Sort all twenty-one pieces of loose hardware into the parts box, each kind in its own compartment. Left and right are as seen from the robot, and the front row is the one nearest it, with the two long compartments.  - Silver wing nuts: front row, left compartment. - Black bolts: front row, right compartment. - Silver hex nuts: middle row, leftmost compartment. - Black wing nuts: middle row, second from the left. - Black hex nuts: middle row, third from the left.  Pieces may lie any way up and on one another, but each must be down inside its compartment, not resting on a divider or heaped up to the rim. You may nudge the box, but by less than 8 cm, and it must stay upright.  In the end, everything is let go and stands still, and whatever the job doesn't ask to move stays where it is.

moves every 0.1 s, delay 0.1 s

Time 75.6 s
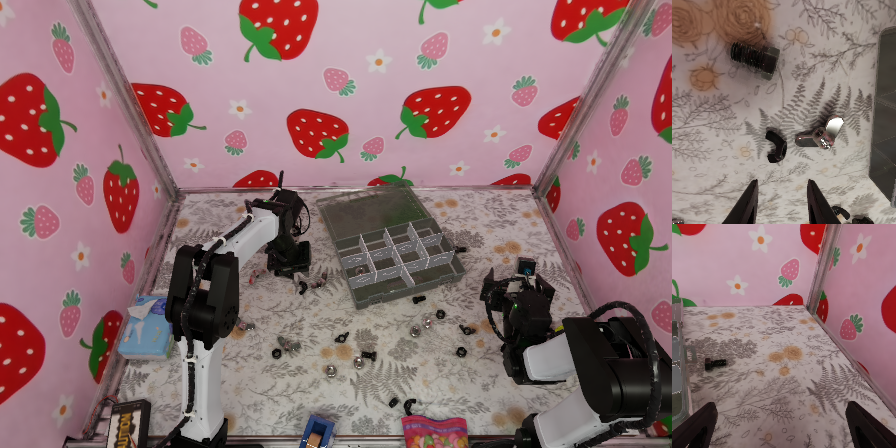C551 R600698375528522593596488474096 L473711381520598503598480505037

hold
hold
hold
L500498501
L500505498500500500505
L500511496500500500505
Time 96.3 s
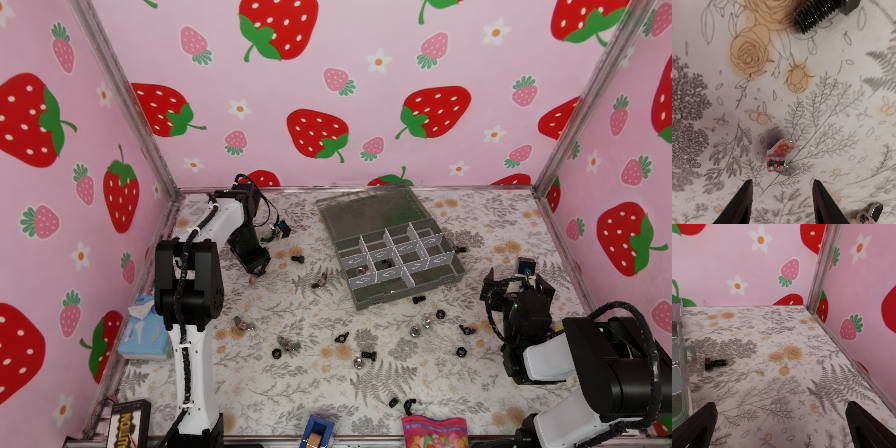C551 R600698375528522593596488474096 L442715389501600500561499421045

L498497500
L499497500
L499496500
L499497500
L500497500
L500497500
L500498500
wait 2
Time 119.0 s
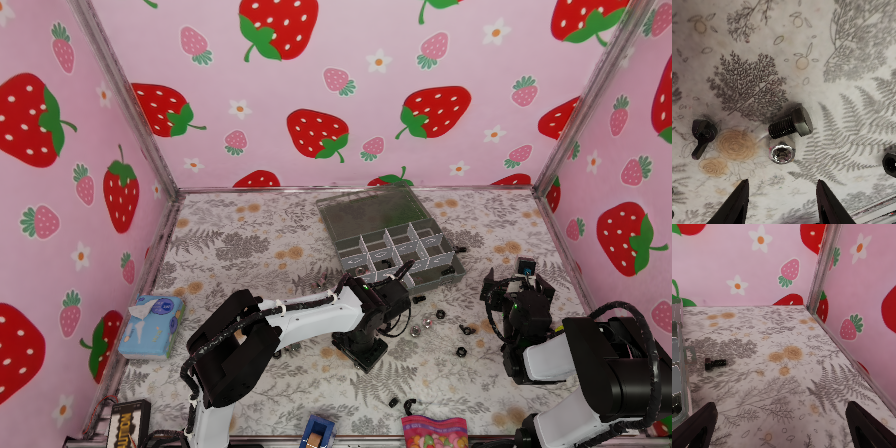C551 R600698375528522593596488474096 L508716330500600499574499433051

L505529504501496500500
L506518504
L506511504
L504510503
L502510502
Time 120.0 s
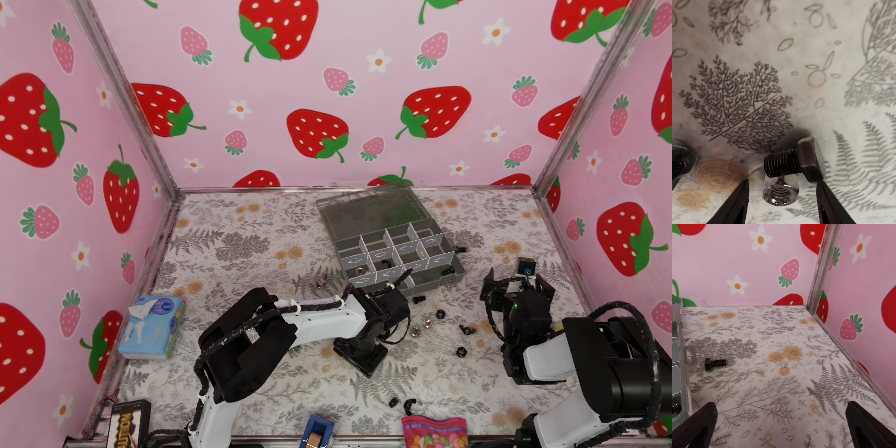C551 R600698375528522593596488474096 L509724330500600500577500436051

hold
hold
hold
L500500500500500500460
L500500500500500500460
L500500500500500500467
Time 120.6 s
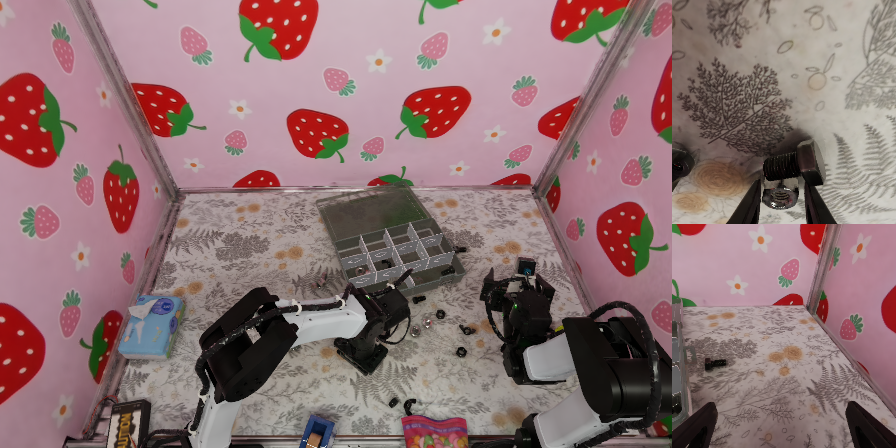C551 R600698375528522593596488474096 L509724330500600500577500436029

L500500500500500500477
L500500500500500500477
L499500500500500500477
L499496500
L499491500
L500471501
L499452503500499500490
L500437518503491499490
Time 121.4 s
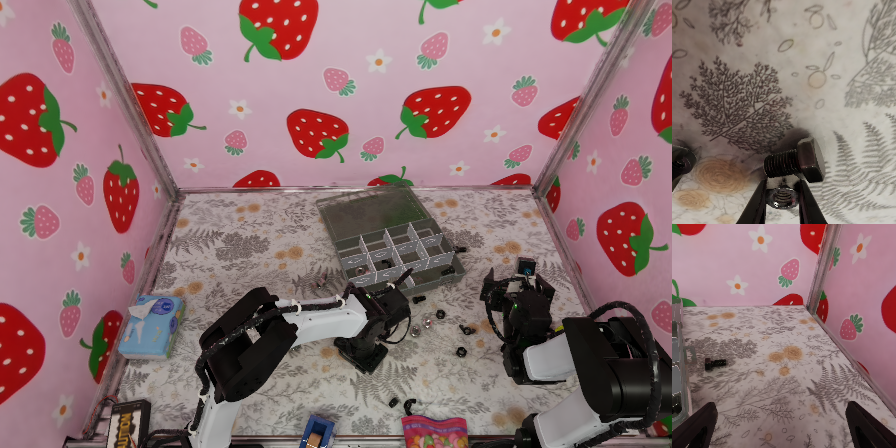C551 R600698375528522593596488474096 L509722330499600499577500436024

L499430531507484499490
L495444551511472499490
L489462567513463500490
L486480579515457499490
L488493584516454499490
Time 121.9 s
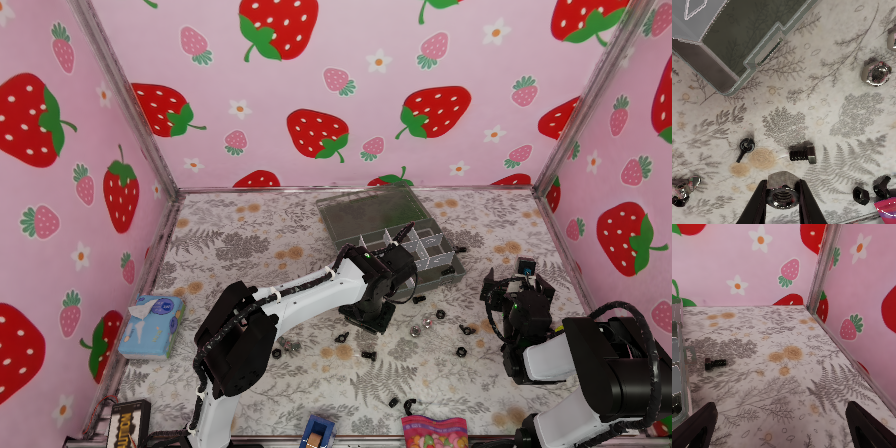C551 R600698375528522593596488474096 L512703348503599512591503459024

L490494587518453496490
L493488591522453493490
L495484581521459491490
L496484570519464490490
L497489546514476492490
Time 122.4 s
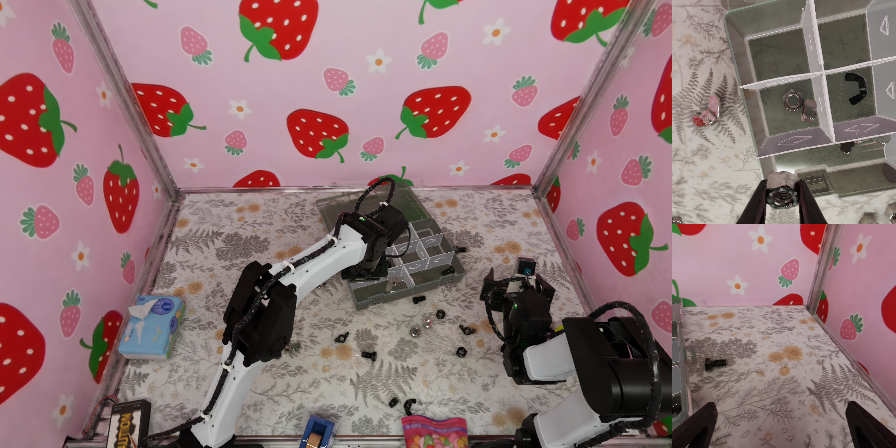C551 R600698375528522593596488474096 L510703379495595531599501513024

L498492530510485494490
L497507521506492496490
L497520521504495497490
L495531522503497499490
L492537521
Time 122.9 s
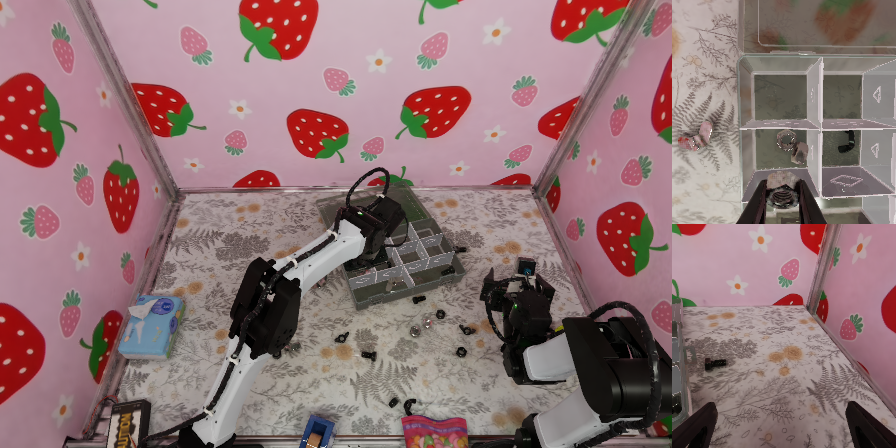C551 R600698375528522593596488474096 L510706387495593537596494527024

L495527514500499500490
L498514507500500500490
L501501506
L501496506
L501495506502501498490
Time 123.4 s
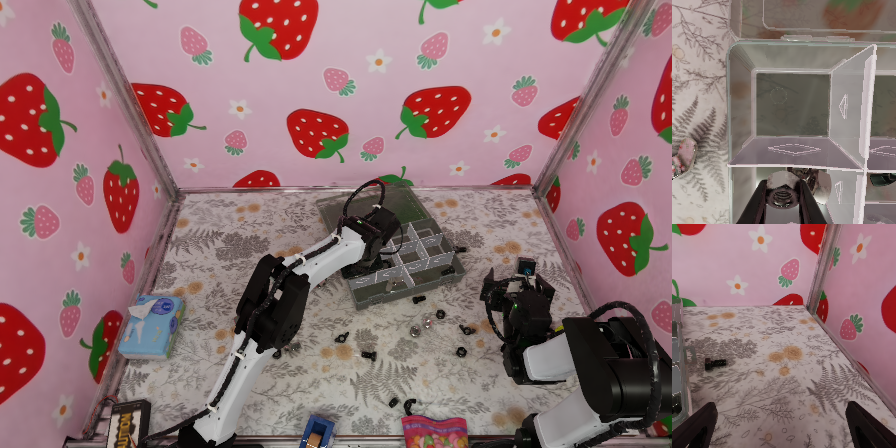C551 R600698375528522593596488474096 L508717389492594534596497530024

L501495506502501498490
L501495506
L500495506
L500496505
L500496504
L500496503
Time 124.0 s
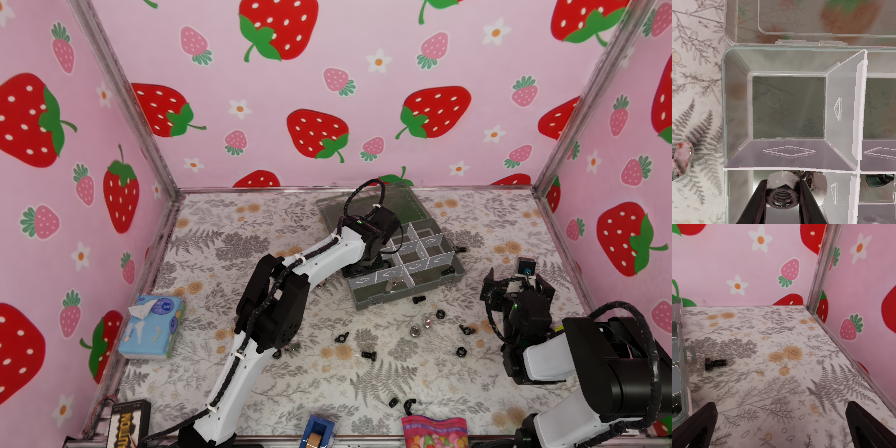C551 R600698375528522593596488474096 L508716390493593535596496529024

L499497502
L500497501
L500497500
L500497500
L500497500
L500497500
L500497500
L500497500
L500497500
L500497500
L500498500
L500498500500500500514
L500498500500500500506
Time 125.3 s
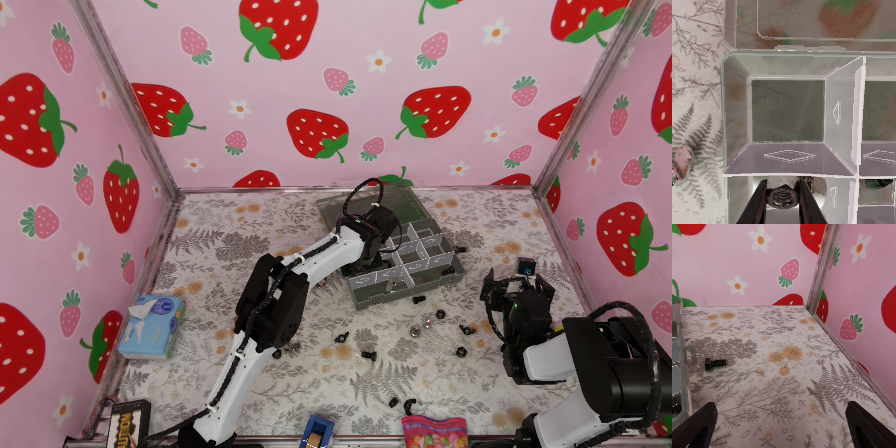C551 R600698375528522593596488474096 L508716390494593535596496528024

L500498500500500500505
L500498500
L500498500
L500498500
L500498500
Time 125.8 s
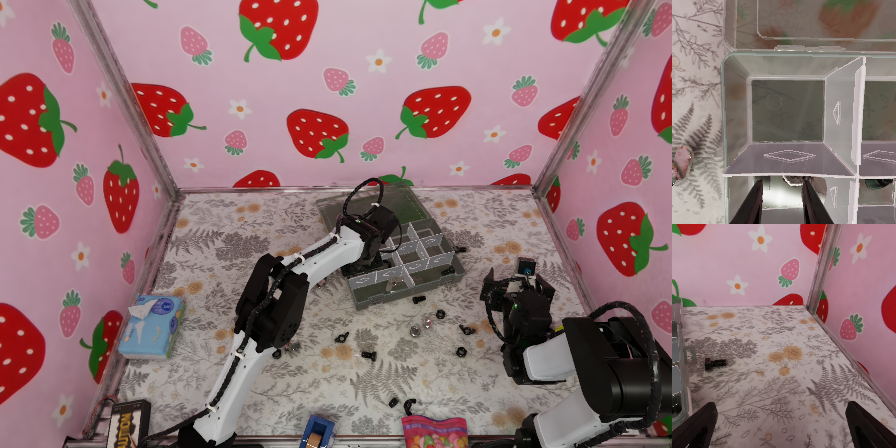C551 R600698375528522593596488474096 L508716390494593535596496528030

L500494498
L501490496
L502471490
L504454484
L503443481501502500500
L502441477500504500500
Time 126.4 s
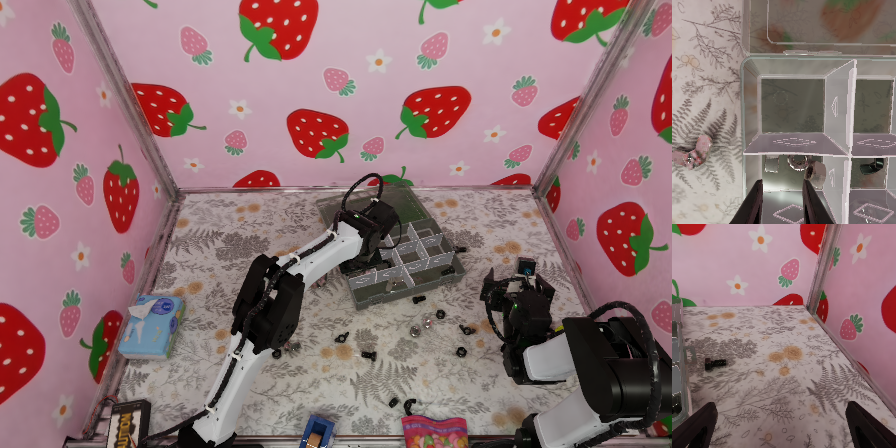C551 R600698375528522593596488474096 L507709389494593535596496528030

L492461479495514504500
L481481482490523508500
L471500487487534510500
L465508491485541511500
L462518493485546509507
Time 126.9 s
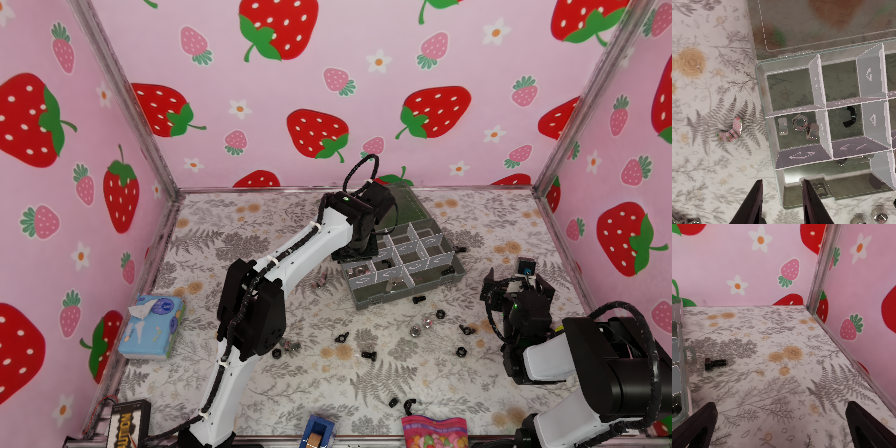C551 R600698375528522593596488474096 L503694384498595531600500507030

L465524493486550507507
L470537492486552505510
L476545496488552503506
L484545499492545500506
L491543501494537498500
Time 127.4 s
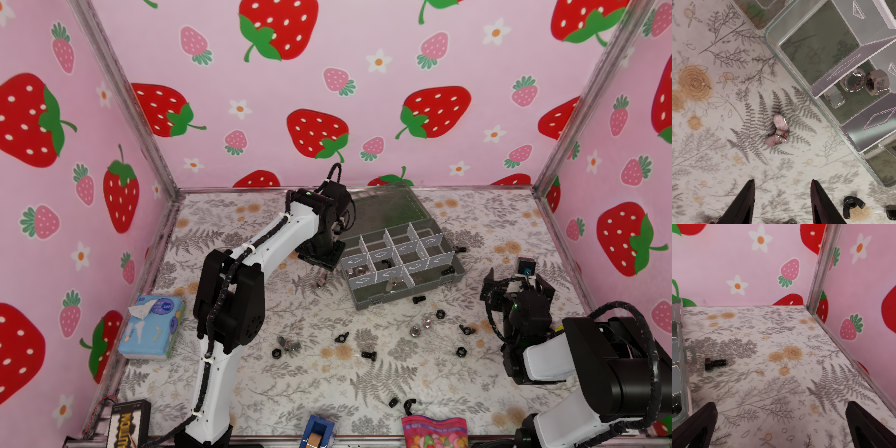C551 R600698375528522593596488474096 L486703383501599513589505455042

L499535501496526498500
L505527502498517498500
L506524500498510498500
L505524498496505499500
L504522497496503500500
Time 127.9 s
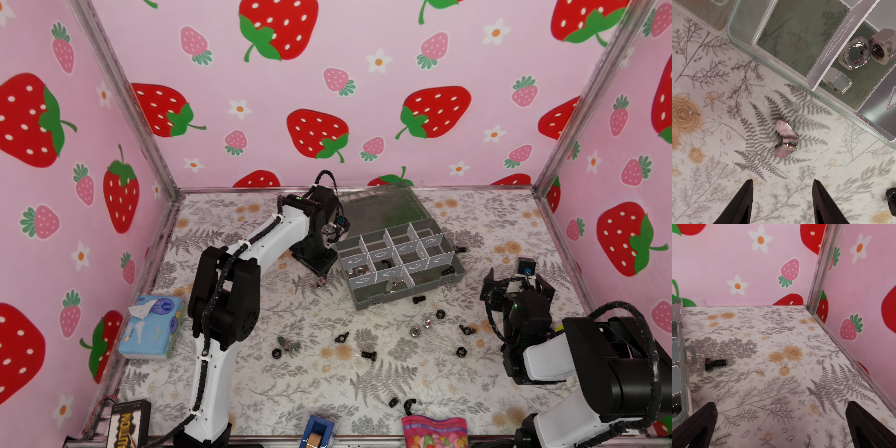C551 R600698375528522593596488474096 L484708384506599511574503433045

L503521497496502500500
L503521497496501500500
L503521497496501500500
L502519496496501500500
L501515496496501500500
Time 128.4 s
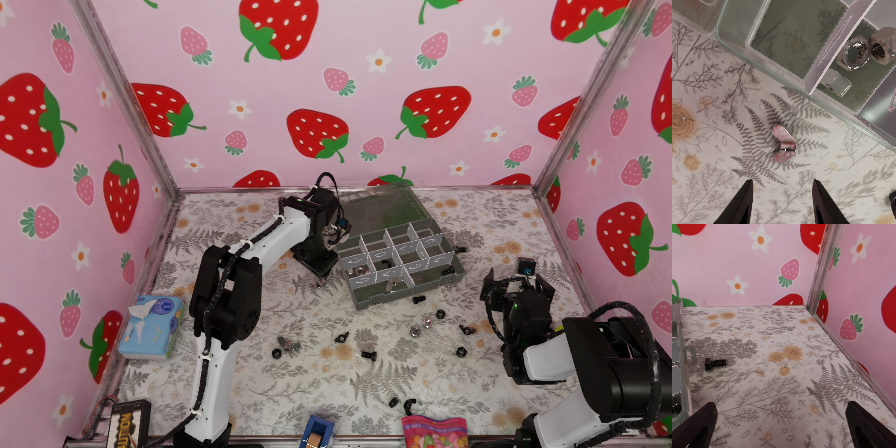C551 R600698375528522593596488474096 L484711384507599510573502432045

L501507498
hold
L500498501
L500498501
L500498501
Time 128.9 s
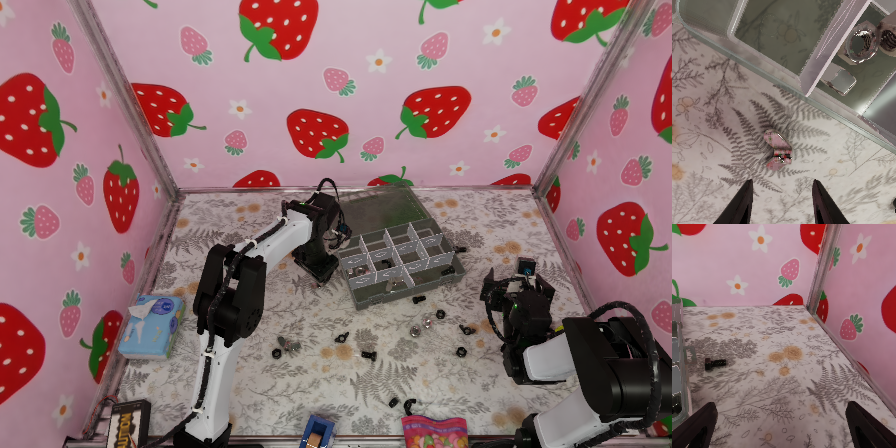C551 R600698375528522593596488474096 L485714383507600507573500431045

L500498501
L500498501
L500498501
L500498501
L500498501
L500498501
L499503501501501501500
L498509502501503501500
L498522502501504501500
L499535502500504501500
L498536500499503501500
L498529500
L499515501
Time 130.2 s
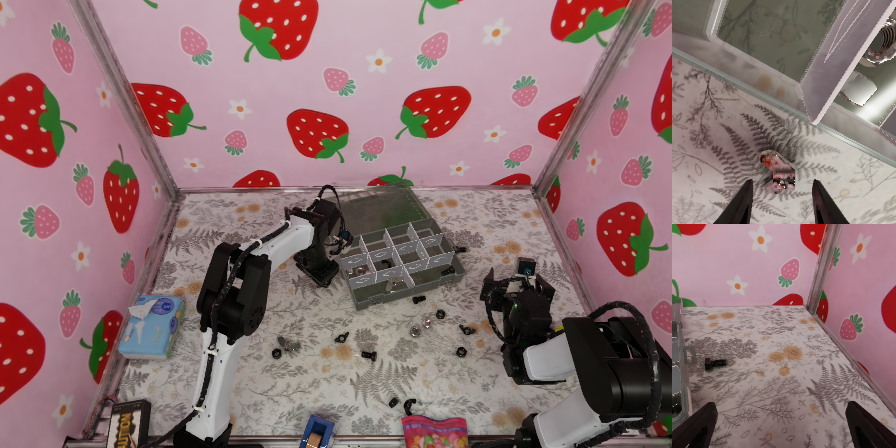C551 R600698375528522593596488474096 L485721383507600507570500428045

L499506502
L499505500
L498506498
L498506498
L497506497
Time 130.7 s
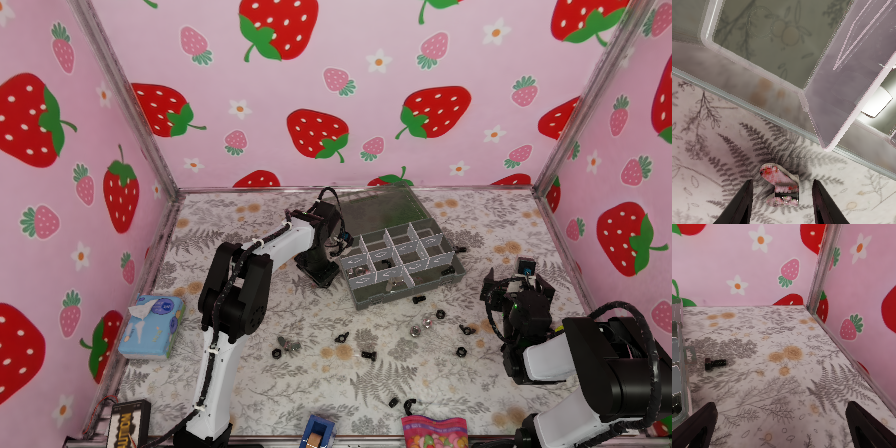C551 R600698375528522593596488474096 L485723384508599508569501428045

L498505497
L498504498
hold
hold
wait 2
L500501499500500501460
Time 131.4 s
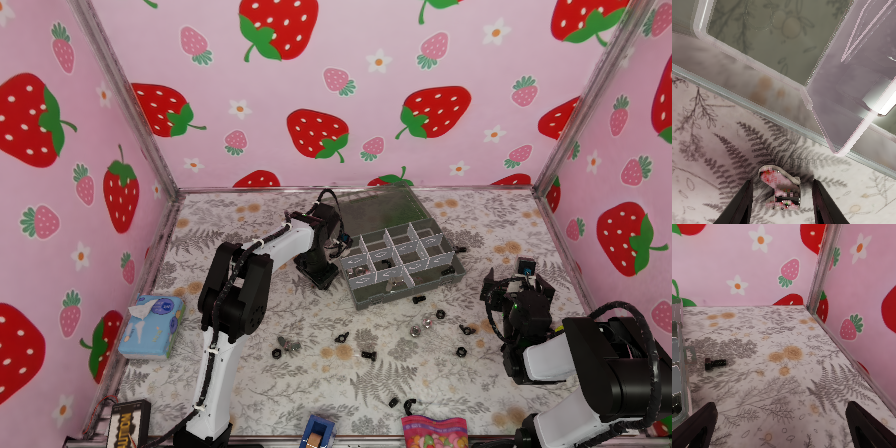C551 R600698375528522593596488474096 L485724384507599508569500428045

L500501499500500501460
L500501499500500501476
L499501499500500501483
L500501499500500501483
L500501499500500501483
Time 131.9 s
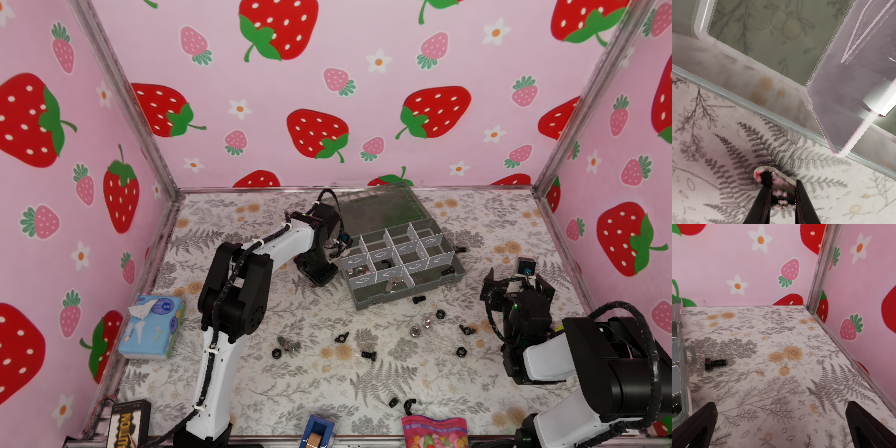C551 R600698375528522593596488474096 L485724384507599508569501428018

L499496499
L498491499
L503469495501502500490
L508447491502505500490
L526427486506513498490
L546409483511522496490
L566414481518529494490
L575430480520532494490
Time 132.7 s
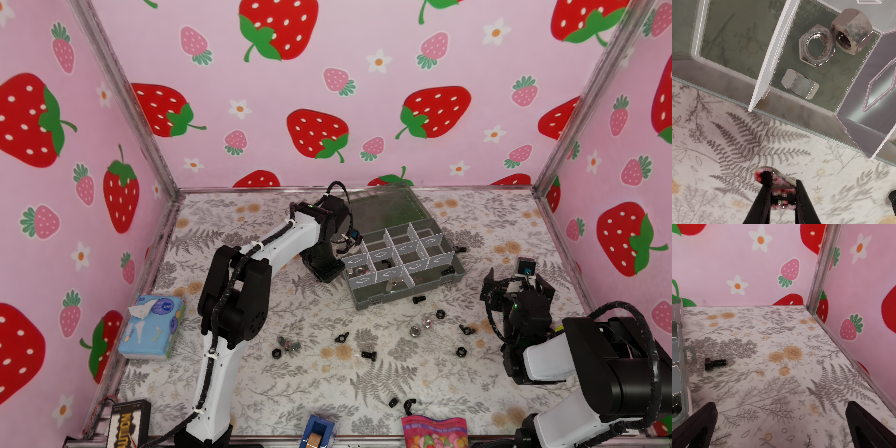C551 R600698375528522593596488474096 L492711380508599509560502420018

L563462484518527496490
L551483493516522497490
L534504507513513496490
L523522515510507496490
L515532517507503497490
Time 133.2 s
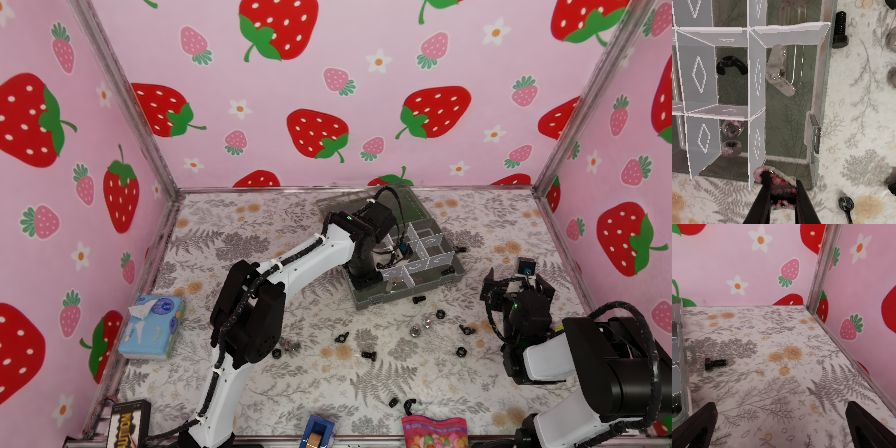C551 R600698375528522593596488474096 L514704372516597519532513406018

L514536516505502498490
L510523513503501498490
L507508510502500497490
L506495509503500497490
L506491508503500496490
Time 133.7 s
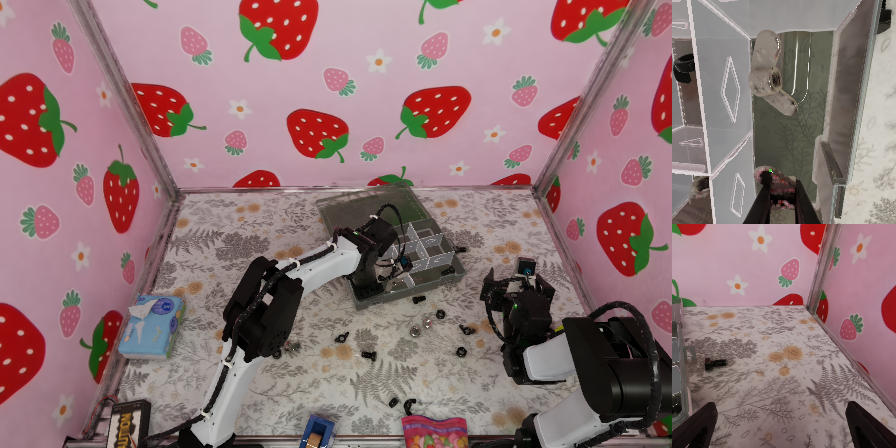C551 R600698375528522593596488474096 L515718374515597518531513406018

L506491507503500496490
L506491507503500497490
L505491507503500497490
L505491506503500497490
L505491506503500497490
L504492506502500497490
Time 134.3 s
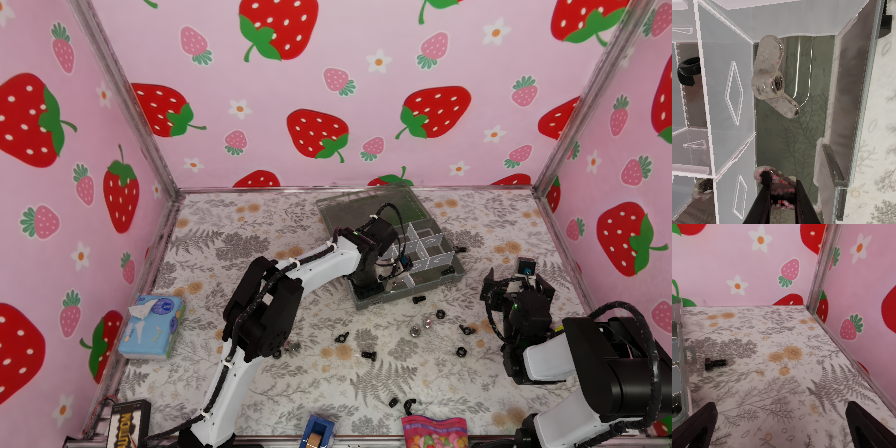C551 R600698375528522593596488474096 L516718375515597519531513406018

L503492504502500498490
L503492503
L503493503
L503493502
L502495501
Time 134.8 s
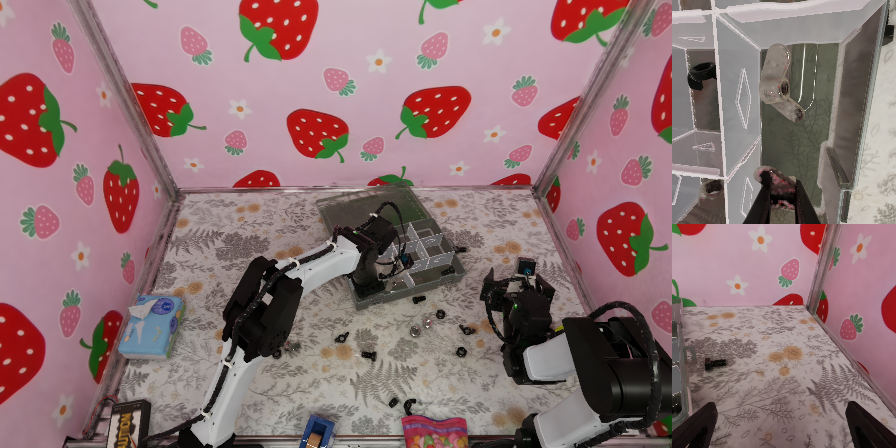C551 R600698375528522593596488474096 L516717376516597520531514406018

L501497500
L500497499
L500497499
L500497500
L500498500
L500498500
L500498500
L500498500
L500498500
L500498500
L500498500
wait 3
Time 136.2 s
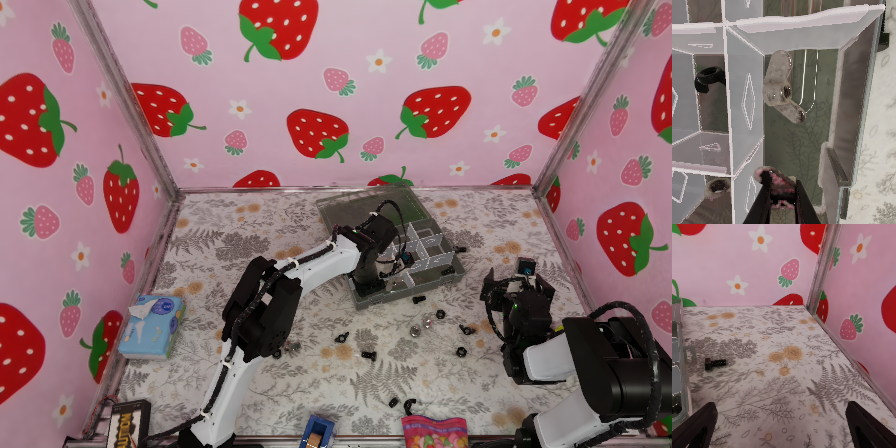C551 R600698375528522593596488474096 L517716376517596520531514406018

hold
hold
L500500499500500500514
L500500500500500500506
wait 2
L500502499
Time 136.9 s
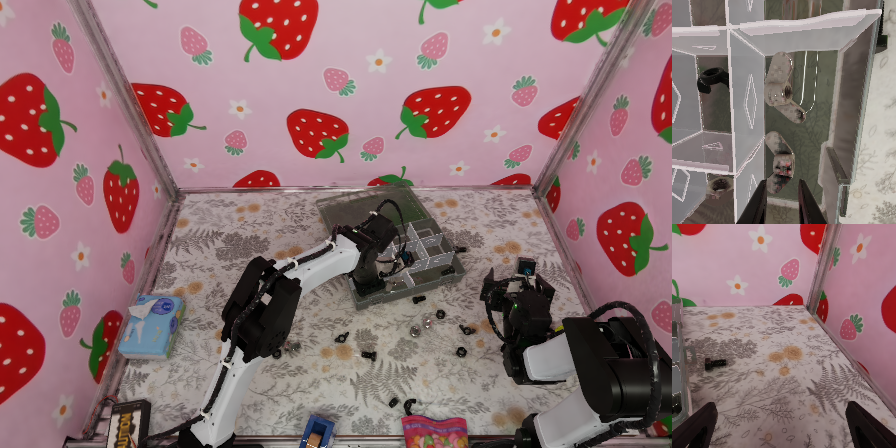C551 R600698375528522593596488474096 L517716376517596521531515406024

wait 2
L499497498
L498492497
L492475493500501501500
L486458488
L468454482499505506500
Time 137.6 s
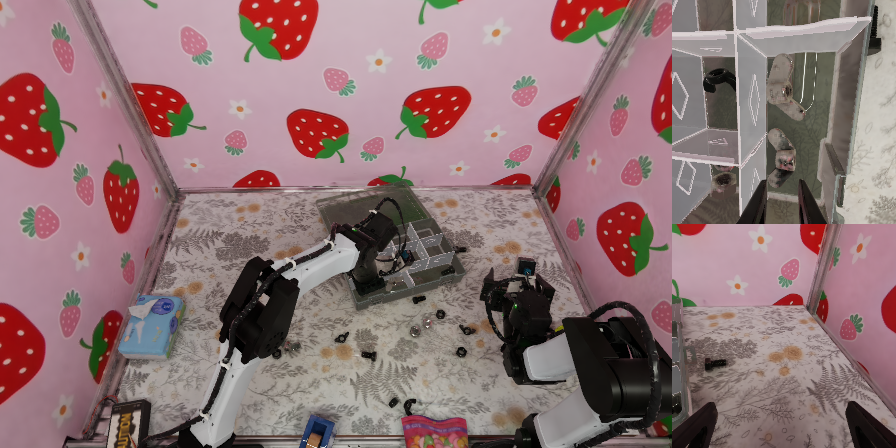C551 R600698375528522593596488474096 L516712376518596521531515406024

L453458478498509510500
L432479473497514517500
L416501468495517524500
L408515465493521528507
L408515468493523528507
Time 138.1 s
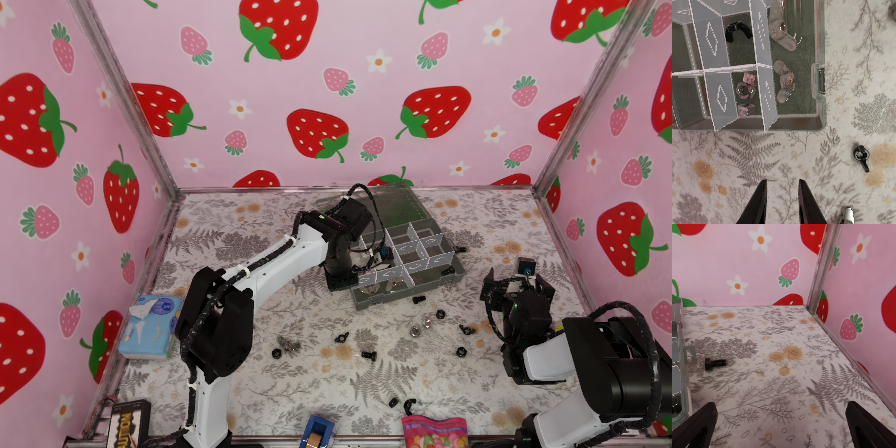C551 R600698375528522593596488474096 L497697368511597521517519403025

L408514470493524527512
L408513471493525527508
L407523471492525526511
L406533472490526526507
L418539478490523523500
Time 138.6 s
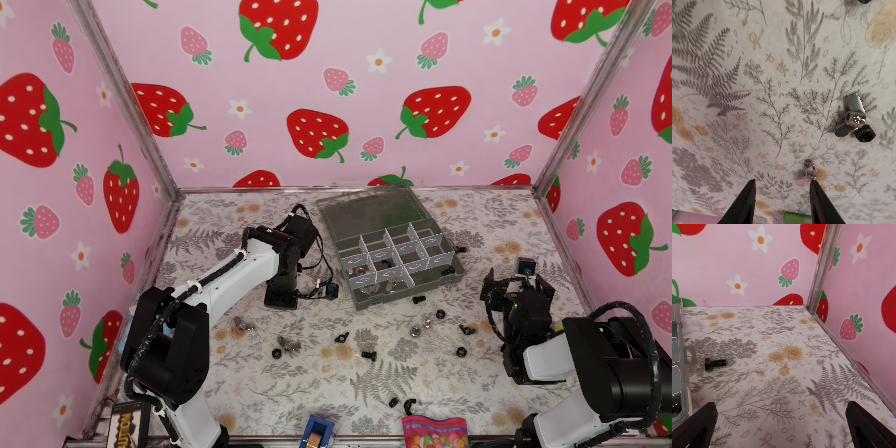C551 R600698375528522593596488474096 L463701357489598514488513402042

L433539486492520519500
L459528495495516513500
L477519499497511509500
L489509501498507506500
L493507498498504505500
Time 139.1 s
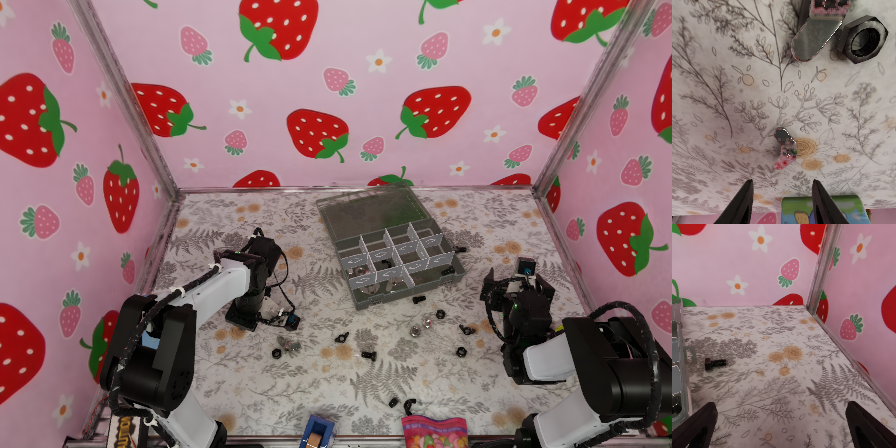C551 R600698375528522593596488474096 L443712353476596512470504405044

L492508493496502505500
L492508491495501505500
L492508490495501504500
L492508490495500504500
L493507491495500504500
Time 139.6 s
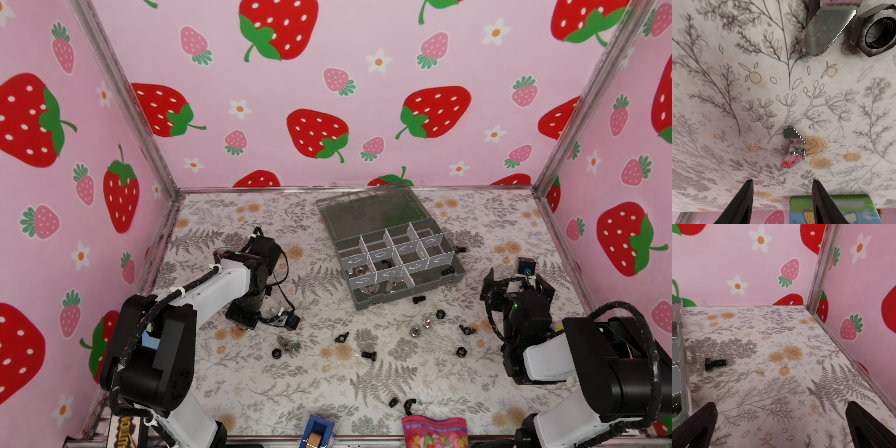C551 R600698375528522593596488474096 L443712354476596514467505406044

L495505494496500503500
L497504495496500502500
L498504495497500501500
L499504496
L500502498
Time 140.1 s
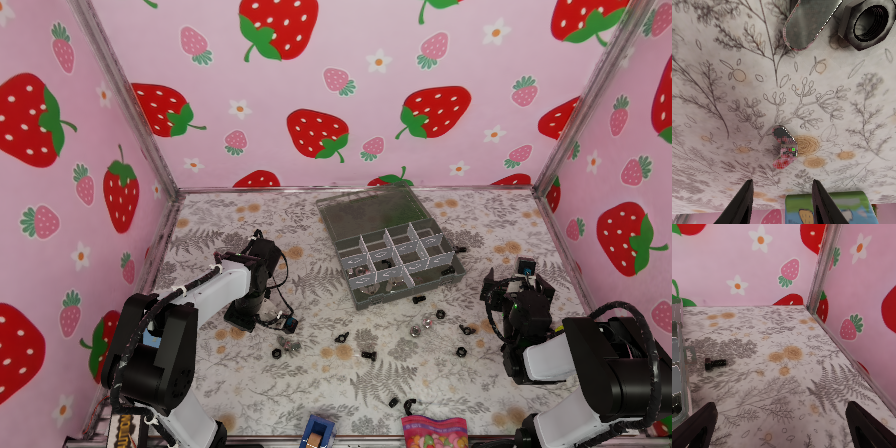C551 R600698375528522593596488474096 L442713353473596512467502406044

L500502498
hold
hold
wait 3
L498505501
L496511502
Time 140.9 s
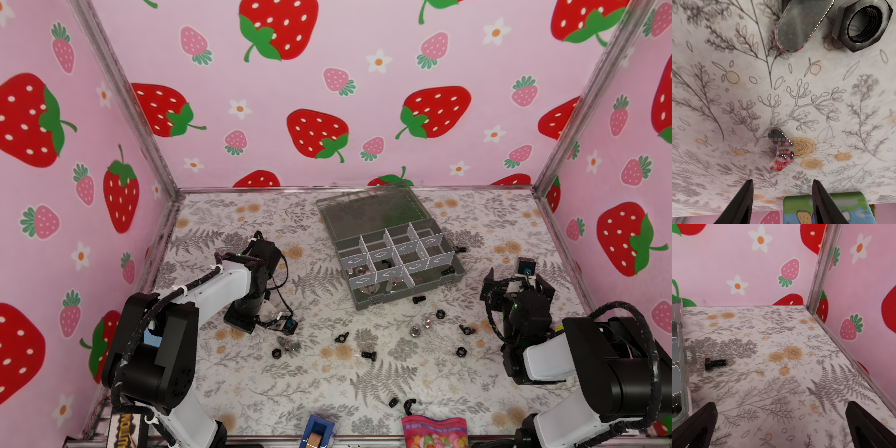C551 R600698375528522593596488474096 L441713352473596510467501406044

L492523504500500500505
L491532508501500500505
L494527510
L498517512504501499500
L502505514506501499500
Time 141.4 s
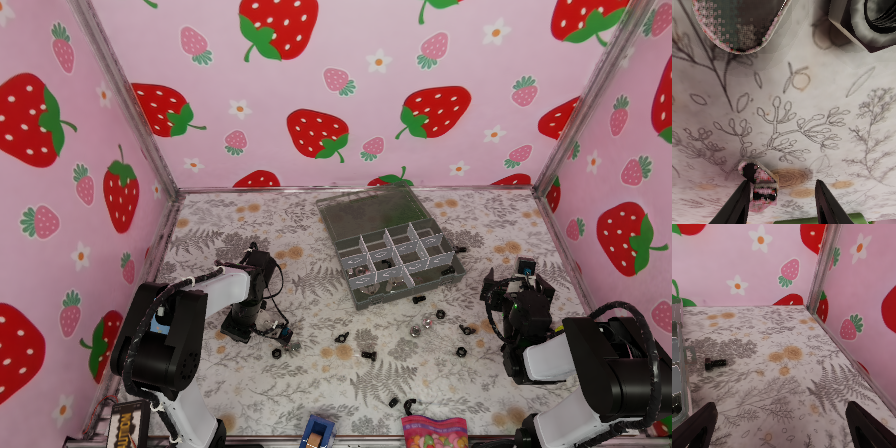C551 R600698375528522593596488474096 L438723350472596505468496405049

L502500512505501499500
L501500508504501499500
L501500506
L501500505
L501499506
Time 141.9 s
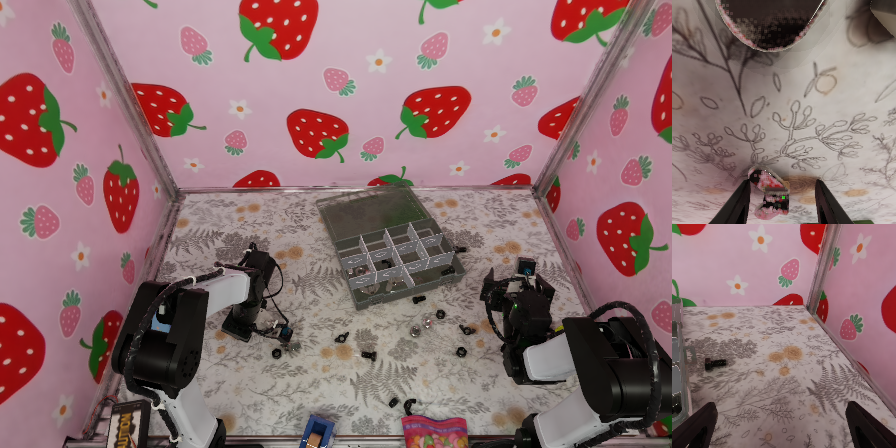C551 R600698375528522593596488474096 L438724352472596508467499406049

L501499505
L501499503
L501499502
hold
hold
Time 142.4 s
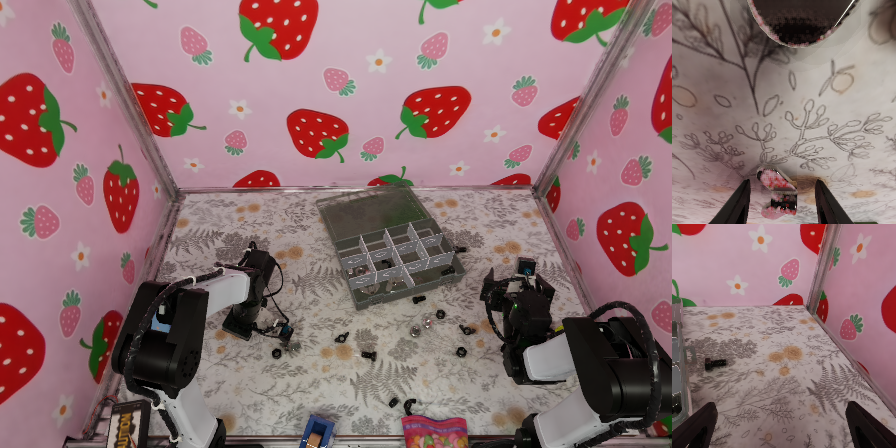C551 R600698375528522593596488474096 L438724353473596510467501406049

hold
L500499500500500500460
L500499500500500500460
L500499500500500500470
L501499500500500500482
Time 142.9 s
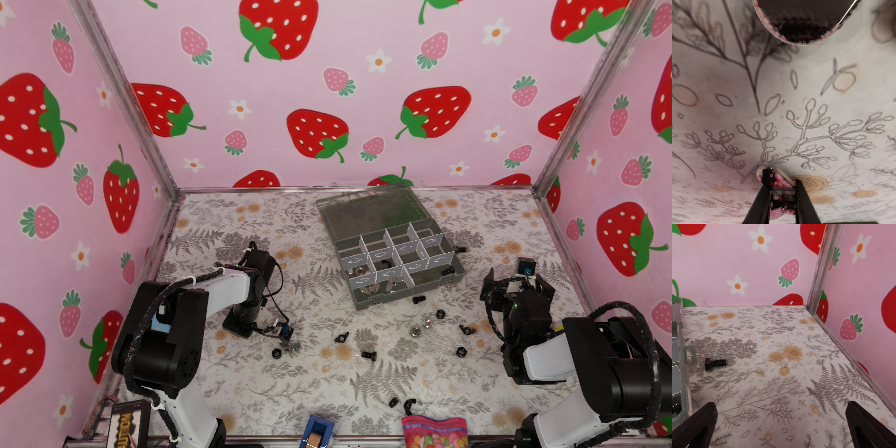C551 R600698375528522593596488474096 L438724353473596510467501406019

L500499500500500500482
L500499500500500500482
L502494499
L504488499
L520467500501498497490
L536447504502495494490
L564440513506490488490
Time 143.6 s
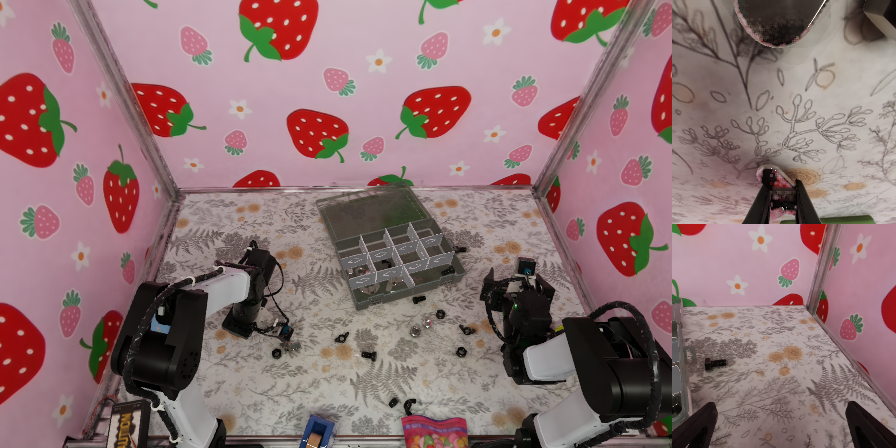C551 R600698375528522593596488474096 L440721353472596509467499406019

L582446513505485483490
L589469511502480479490
L589488511499477477490
L589502514496476476490
L591503517497476475490
